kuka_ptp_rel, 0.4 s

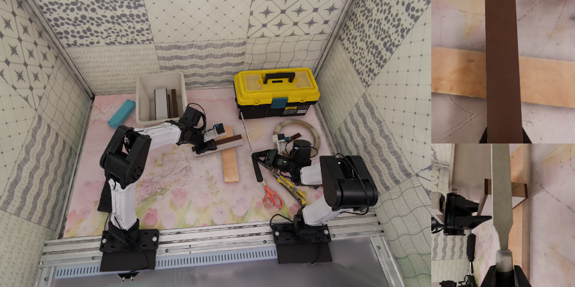R joints -1 88 17 36 -55 44, 287 -172 82, 48 81 -34, 5 -41 -91, 17. L joints -31 117 74 -18 28 42, 359 -4 55, 12 -63 -76, -98 -18 -1, 22. Camera -158 9 920, 52 -2 -85, -4 -100 0

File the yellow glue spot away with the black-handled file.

R: PTP_REL {A1 -0.18, A2 -3.23, A3 -0.45, A4 -2.88, A5 -0.13, A6 -0.20}
R: GRIP(0.0)
L: PTP_REL {A1 0.00, A2 0.00, A3 0.00, A4 0.00, A5 0.00, A6 -0.06}
L: GRIP(0.0)
